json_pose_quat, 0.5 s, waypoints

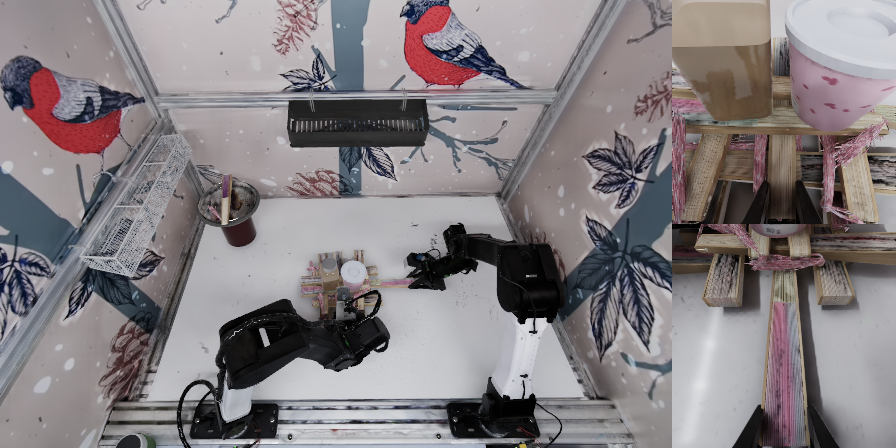R 366 -170 23, -2 72 -69, 100 2 -1, 31. L 276 42 30, 86 7 -51, 10 -99 4, 19. Camera -116 55 895, 63 1 -77, 0 -100 -1
{"right": {"position": [0.366, -0.170, 0.023], "rotation": [0.285, -0.646, -0.654, -0.271], "gripper": 0.031}, "left": {"position": [0.276, 0.042, 0.030], "rotation": [0.010, -0.866, -0.053, -0.497], "gripper": 0.019}}

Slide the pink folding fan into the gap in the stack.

{"right": {"position": [0.370, -0.136, 0.022], "rotation": [0.273, -0.648, -0.664, -0.253], "gripper": 0.029}, "left": {"rotation": [0.009, -0.866, -0.053, -0.497], "gripper": 0.017}}
